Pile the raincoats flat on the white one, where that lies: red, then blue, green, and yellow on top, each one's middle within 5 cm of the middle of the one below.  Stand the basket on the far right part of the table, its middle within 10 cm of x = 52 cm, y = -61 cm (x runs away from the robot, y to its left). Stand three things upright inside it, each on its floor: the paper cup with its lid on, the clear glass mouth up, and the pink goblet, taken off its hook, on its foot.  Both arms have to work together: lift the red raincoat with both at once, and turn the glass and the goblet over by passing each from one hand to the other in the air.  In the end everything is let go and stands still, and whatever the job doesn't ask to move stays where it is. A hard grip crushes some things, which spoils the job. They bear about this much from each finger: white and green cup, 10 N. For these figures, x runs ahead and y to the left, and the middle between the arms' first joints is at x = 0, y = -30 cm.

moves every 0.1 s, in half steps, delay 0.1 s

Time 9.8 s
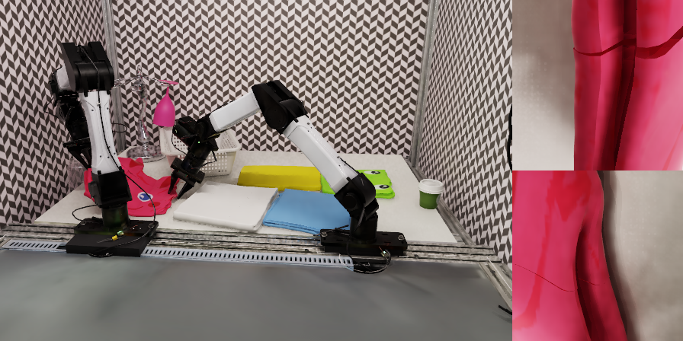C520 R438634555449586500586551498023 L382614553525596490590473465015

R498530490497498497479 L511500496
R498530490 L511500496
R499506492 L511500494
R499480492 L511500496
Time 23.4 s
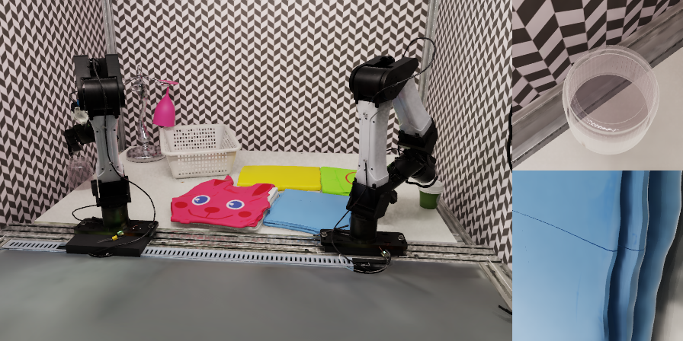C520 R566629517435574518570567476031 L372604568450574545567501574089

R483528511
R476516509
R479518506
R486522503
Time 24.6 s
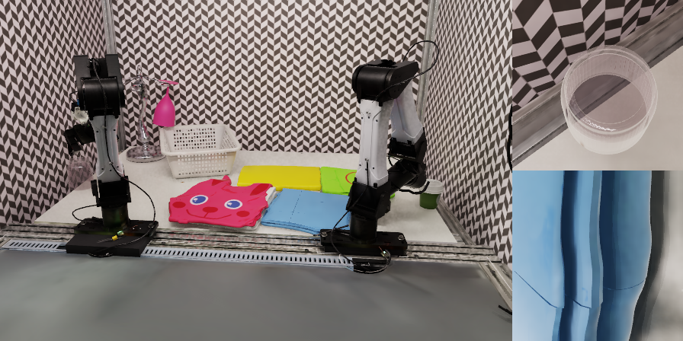C520 R563634520437575521571567478020 L372604568450574545567500574089

R493464492
R493444492
R493430492
R492446490494498502484
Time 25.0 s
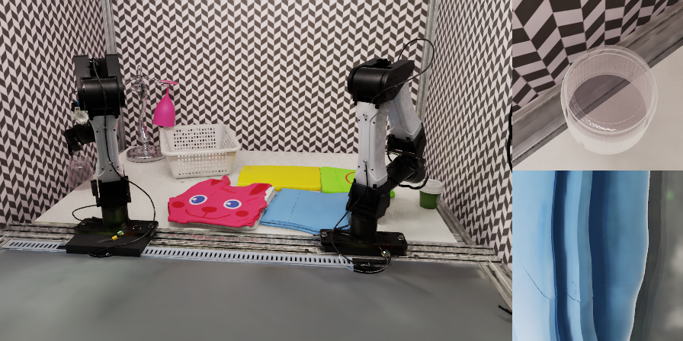C520 R563629521438576522573565479017 L372604568450574545567500574089

R494464489493500505484
R494480489493500505484
R495484491495500504490
R497484493
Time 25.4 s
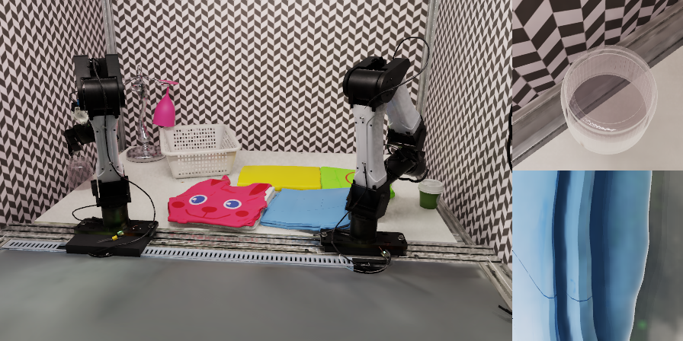C520 R562626520438575521572566479017 L372604568450574545567500574089

R497484493
R497486493
R498490494
R499496496
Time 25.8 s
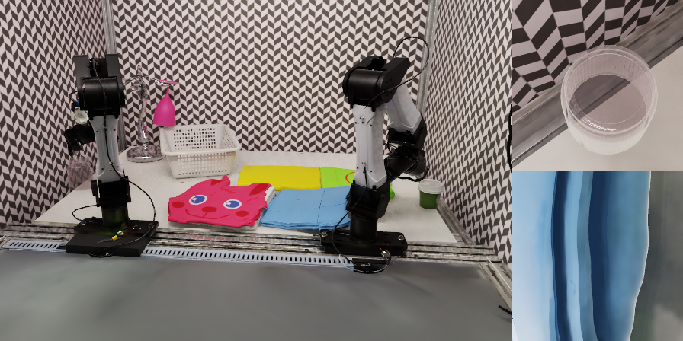C520 R562625520436575520571567477017 L372604568450574545567500574089

hold
hold
hold
R491462504
R479422508
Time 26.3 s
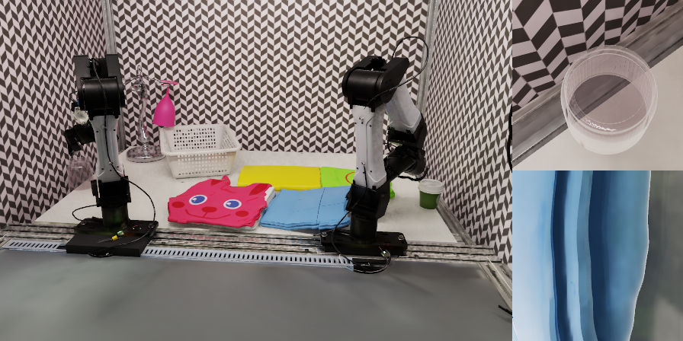C520 R561624519436575519571566477017 L372604568450574545567500574089

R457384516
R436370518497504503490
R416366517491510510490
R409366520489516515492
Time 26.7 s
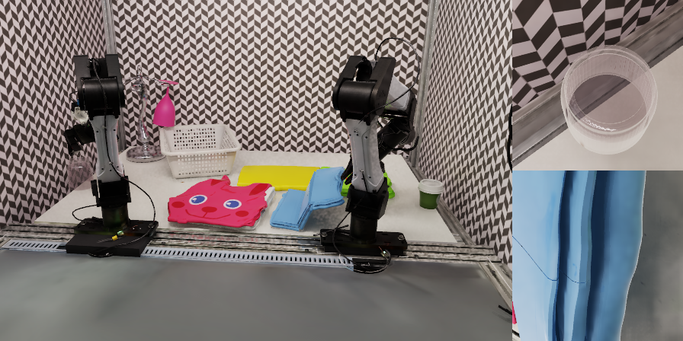C520 R554604523440578519577562486000 L372604568450574545567500574089

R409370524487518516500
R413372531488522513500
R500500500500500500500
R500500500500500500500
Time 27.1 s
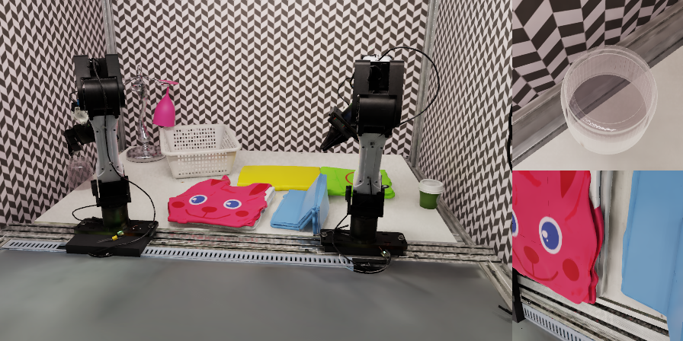C520 R541585524438577517576564488000 L372604568450574545567500574089

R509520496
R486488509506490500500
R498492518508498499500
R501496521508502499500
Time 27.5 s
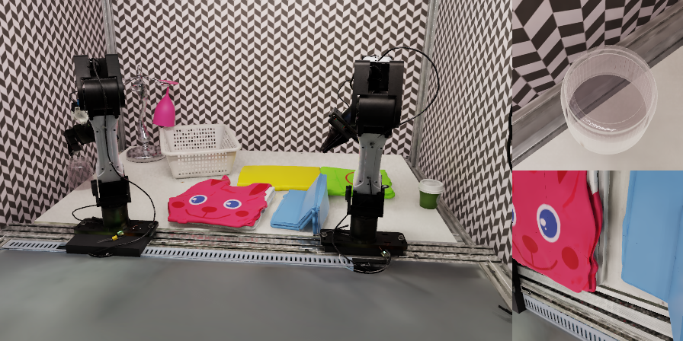C520 R543588521438577513576563484000 L372604568450574545567500574089

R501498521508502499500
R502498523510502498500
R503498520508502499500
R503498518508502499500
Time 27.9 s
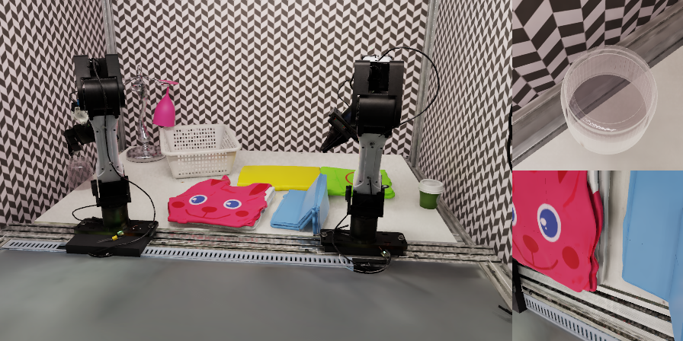C520 R543588522438577514576563485000 L372604568450574545567500574089

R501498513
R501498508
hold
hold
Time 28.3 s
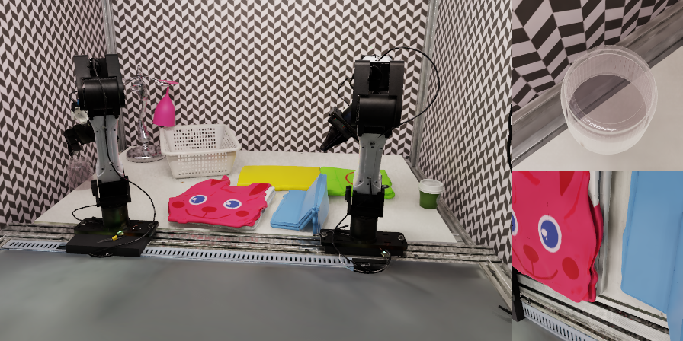C520 R543588523439577517576563486000 L372604568450574545567500574089

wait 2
R498520501499502485515
R496540501499504468515
R499560503499508453526
R509574507498516445515
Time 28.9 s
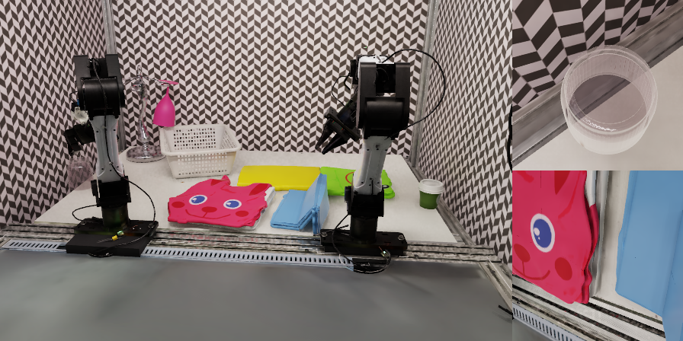C520 R540591522446583515582556491022 L372604568450574545567500574089

R519578516499524441523
R523578526501528440516
R526576529504528438523
R527574531506528438515
